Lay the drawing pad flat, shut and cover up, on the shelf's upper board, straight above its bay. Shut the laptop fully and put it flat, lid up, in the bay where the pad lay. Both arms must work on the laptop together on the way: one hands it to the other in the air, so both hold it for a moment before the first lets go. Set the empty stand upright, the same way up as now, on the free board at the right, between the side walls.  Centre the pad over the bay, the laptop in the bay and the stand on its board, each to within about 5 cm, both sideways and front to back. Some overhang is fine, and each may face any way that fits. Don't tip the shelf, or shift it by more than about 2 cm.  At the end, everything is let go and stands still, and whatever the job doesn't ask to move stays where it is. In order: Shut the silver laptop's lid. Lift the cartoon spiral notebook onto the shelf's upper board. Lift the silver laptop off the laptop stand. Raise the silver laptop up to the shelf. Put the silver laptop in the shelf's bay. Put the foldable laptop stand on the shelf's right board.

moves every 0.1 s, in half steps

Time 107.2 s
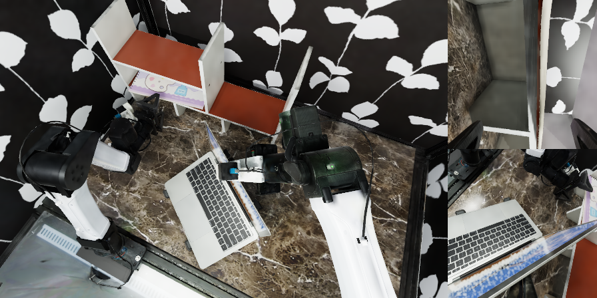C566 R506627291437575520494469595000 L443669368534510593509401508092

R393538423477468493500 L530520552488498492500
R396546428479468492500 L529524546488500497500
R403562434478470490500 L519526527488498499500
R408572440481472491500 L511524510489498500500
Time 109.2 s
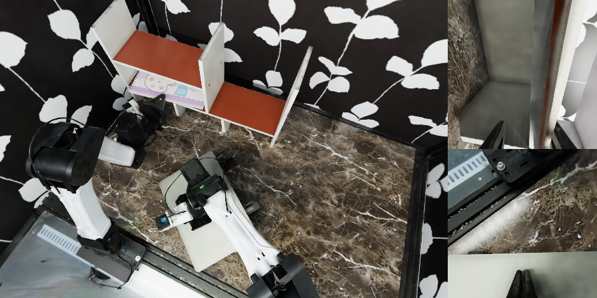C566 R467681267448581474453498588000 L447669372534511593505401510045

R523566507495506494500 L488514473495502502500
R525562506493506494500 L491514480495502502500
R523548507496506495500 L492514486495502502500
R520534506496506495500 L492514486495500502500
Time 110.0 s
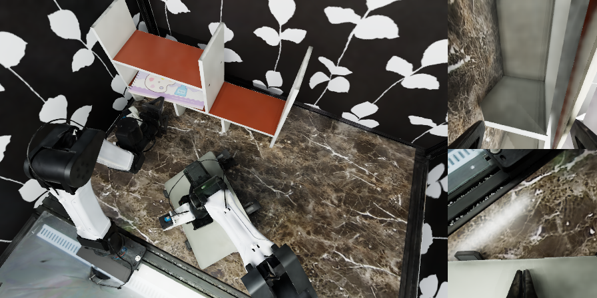C566 R467687267448581473455501589000 L446675368534518592506402517090

R497462493498504496500 L496476506509500500505
R501470493498504496500 L498474505509502500500
R506476495 L493474485508502499500
R508478499 L487476466508500499500
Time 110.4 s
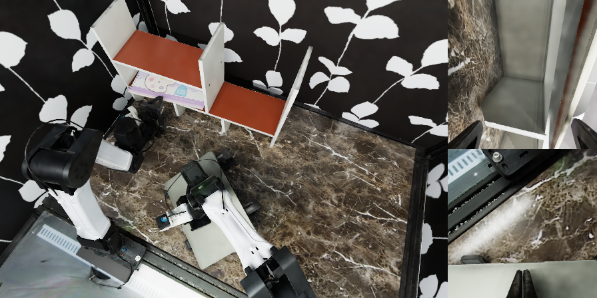C566 R466685266449581472455502589000 L445674367534518592507402516093

R507478501 L479476444511500504500
R507476501 L476476432513502510500
R505478502 L479456437524504529460
R503480503 L484436446535508544460
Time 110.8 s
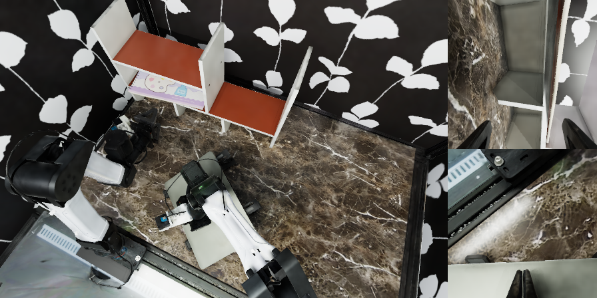C566 R466683266448581472456503590000 L440671356534517593514402513064

R504490505 L494430461538508546466
R503500503 L495442469535508544486
R503506503 L497472484520504530493
R503506503 L499492492511502519500
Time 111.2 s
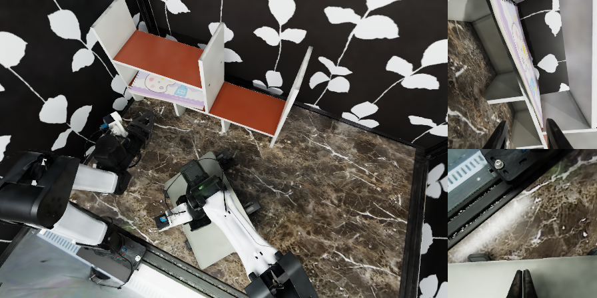C566 R467682266448581473456502590000 L439663351535509593532405497041

R503506501 L501498497505502511500
R501504502
R501504502
hold
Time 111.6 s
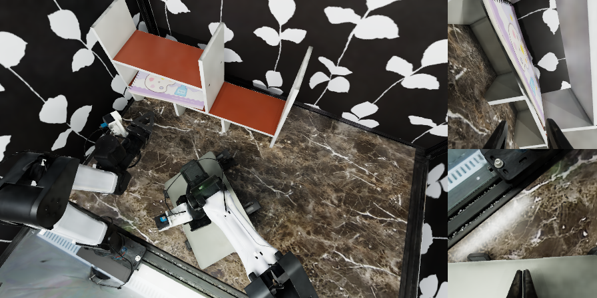C566 R467682266449582473456502590000 L440663351535509593536407495041

hold
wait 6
L488502516500490491500
L475504533501482482500
L453506562501468467500
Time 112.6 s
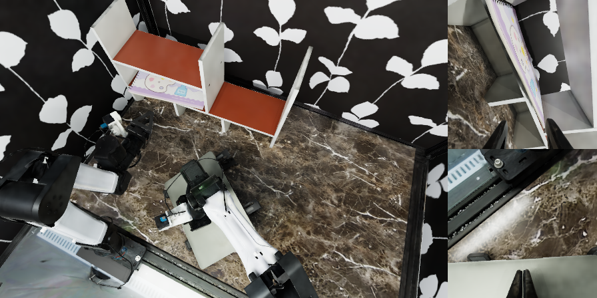C566 R467682266449582473456502590000 L439663352534508594534406495041

L438506587500454456500
L428498598503448448500
R499504498 L425494597504444446500
L441496583506456456500
